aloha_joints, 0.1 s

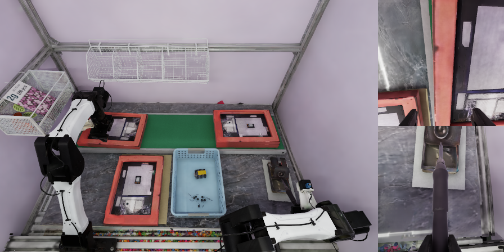R joints -82 55 42 -65 -32 -79, 111 -460 127, 53 -11 -84, -4 -99 11, 13. L joints -1 123 116 -78 -6 -88, 438 317 129, 8 9 -99, 100 -5 7, 57. Camera -108 -61 873, 63 0 -78, 0 -100 1
[-0.015, 2.141, 2.026, -1.364, -0.107, -1.535, 0.60, -1.438, 0.961, 0.733, -1.139, -0.562, -1.373, 0.14]

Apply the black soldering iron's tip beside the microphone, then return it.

[-0.015, 2.141, 2.026, -1.364, -0.107, -1.535, 0.61, -1.416, 0.964, 0.732, -1.117, -0.613, -1.332, 0.00]
